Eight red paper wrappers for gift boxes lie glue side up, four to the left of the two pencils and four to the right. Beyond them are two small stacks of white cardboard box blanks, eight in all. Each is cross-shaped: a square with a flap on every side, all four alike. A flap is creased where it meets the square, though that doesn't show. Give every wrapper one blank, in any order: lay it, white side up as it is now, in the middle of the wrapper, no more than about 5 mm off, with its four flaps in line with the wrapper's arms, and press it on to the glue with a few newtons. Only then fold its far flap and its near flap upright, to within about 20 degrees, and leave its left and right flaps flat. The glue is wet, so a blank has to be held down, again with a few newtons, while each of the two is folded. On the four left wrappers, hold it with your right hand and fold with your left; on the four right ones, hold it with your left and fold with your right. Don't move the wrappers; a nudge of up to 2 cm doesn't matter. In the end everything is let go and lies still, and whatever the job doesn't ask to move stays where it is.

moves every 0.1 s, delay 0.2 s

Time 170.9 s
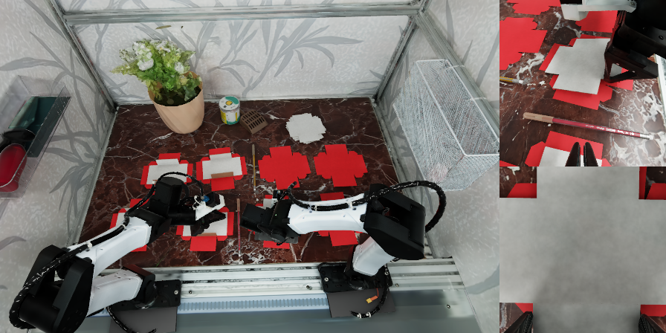C558 R513716327501596529600502492079 L474698332582554519522501402002

R502511494492498499500
R502512494494499499500
R502509495495500499500
R502508495496500499500
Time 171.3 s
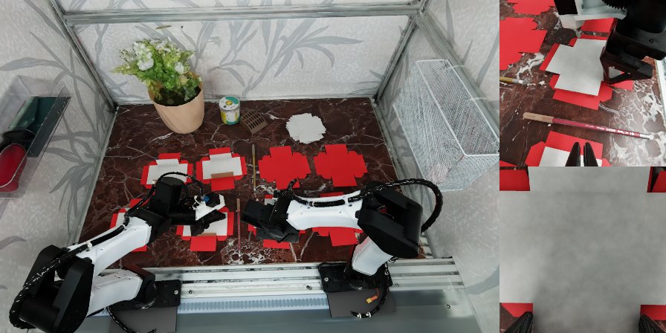C558 R514718326501597523600501492079 L474698332582554519522501402002

R503507495496500500500
R503506496496500500500
R503506496496500500500
R504506496496500499500
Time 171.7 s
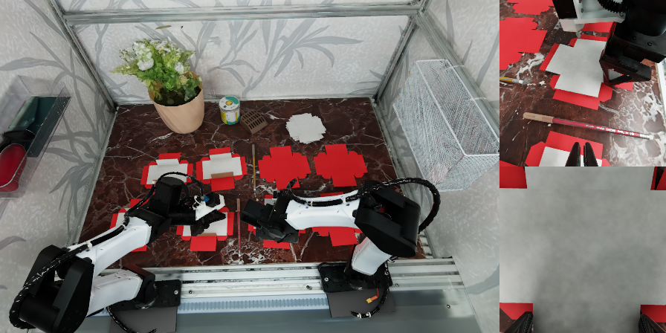C558 R514719326501598522600500492079 L474698332582554519522501402002

R504505496497499499500
R504505496
R504504497
R504503498
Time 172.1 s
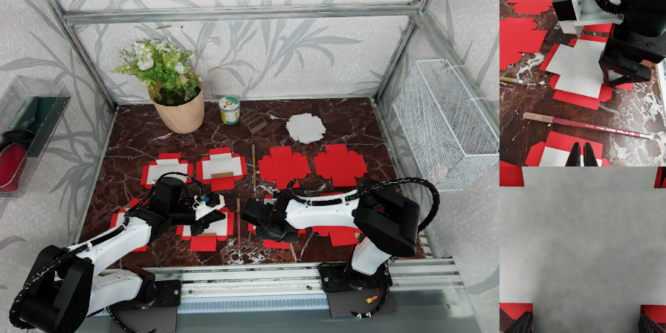C558 R514719326500598520600501493079 L474698332582554519522501402002

R503502499
R502501499
hold
hold
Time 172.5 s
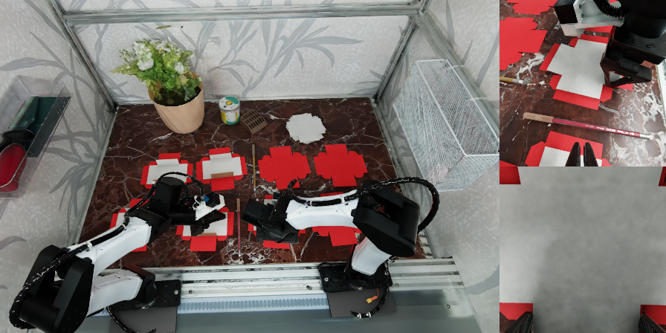C558 R514720325500598519600501493079 L474698332582554519522501402002

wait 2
R502499500
R503498499
R504498499
R504499499
R504499499
R504499499
R504499499
R504499499
R504499499
R504499499
R504499499
R503499500
hold
R499499501
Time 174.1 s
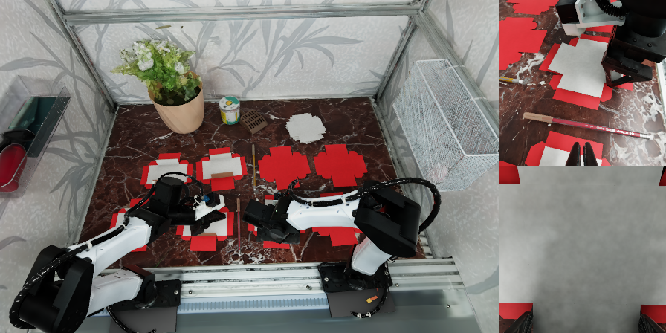C558 R515720325501598518600500493079 L474698332582554519522501402002

R498499502
R498499502
R498499502
R498499502
R498499502
R498499502
R498499502
R498499502
R498499501
R498499501
R498499501
R498499501
R498499501
R498499501
R498499501
R498499501
R497499501
R497499501
R497499501
R498499501
R498499501
R498499501
R498499501
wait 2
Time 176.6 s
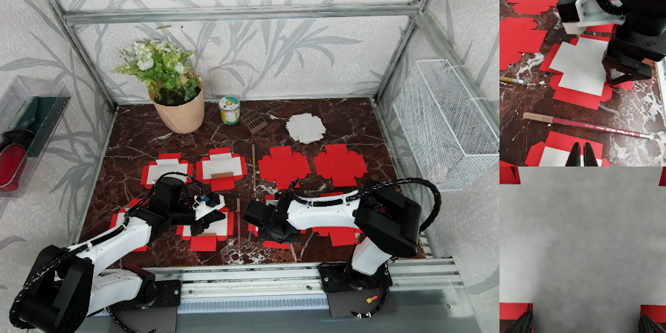C558 R515720325502598519600500493079 L474698332582554519522501402002

hold
hold
R500501499500500500514 L505501501
R500501499500500500513 L510503502
R500501499500500500509 L521507506
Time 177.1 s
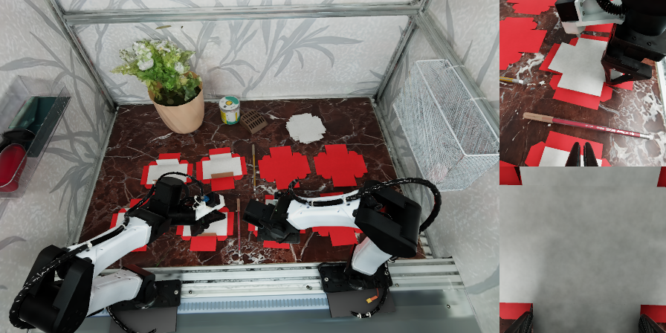C558 R515720325501598519600500493081 L474698332582554518522501402002

L530510511
R501492499 L540512516502497499500
R501483499 L547509523504496498500
R500484499 L536499525506495496500
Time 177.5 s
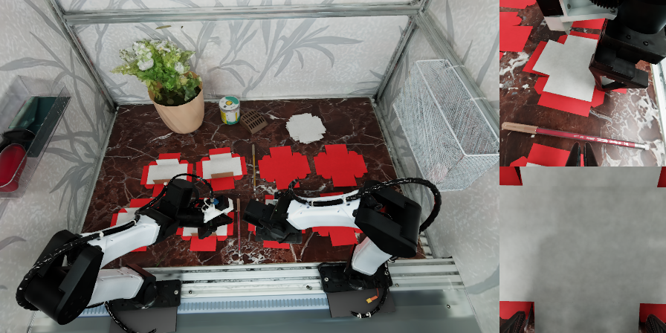C558 R515720325501598519600500493090 L481703329581557513518497402002

R502489499 L523488526508494495500
R506498497 L511482522508494494500
R507501497498501497500 L507484518506496496500
R505501497 L505487515505497497500
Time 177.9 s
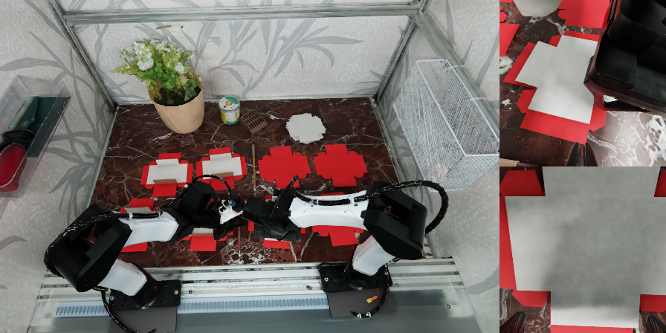C558 R514716326499598520600503493090 L490708331581558513518496402002

R504501498 L505488512505498497500
R503500498 L504491510504498498500
L502495506
L501497504
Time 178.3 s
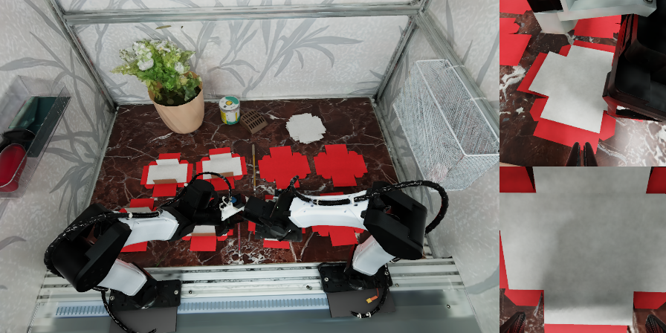C558 R515716325501598519600501493090 L491705334582555516520499402002

hold
hold
hold
hold
